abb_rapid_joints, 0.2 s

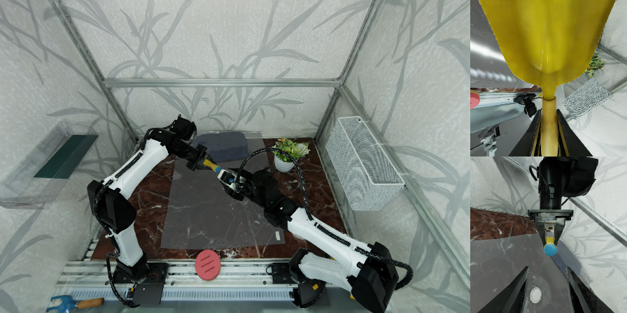R joints 44 61 44 4 -3 -32, 268 -34 292, 66 72 -22, 72 -50 49, 53. L joints -25 107 108 -66 36 -80, 343 29 254, 3 -69 -73, 71 -50 50, 22. Camera -129 -69 883, 64 1 -77, 0 -100 -1
T_ROB_R: MoveAbsJ [44.1,61.1,44.4,4.2,-3.5,-31.7], vmax, fine, tool0;
T_ROB_R: g_MoveTo 53.3;
T_ROB_L: MoveAbsJ [-25.0,107.3,107.7,-65.6,36.5,-80.1], vmax, fine, tool0;
T_ROB_L: g_MoveTo 21.8;

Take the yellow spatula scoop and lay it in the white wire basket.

T_ROB_R: MoveAbsJ [44.3,64.6,47.1,5.0,-3.2,-32.0], vmax, fine, tool0;
T_ROB_R: g_MoveTo 52.0;
T_ROB_L: g_MoveTo 0.0;
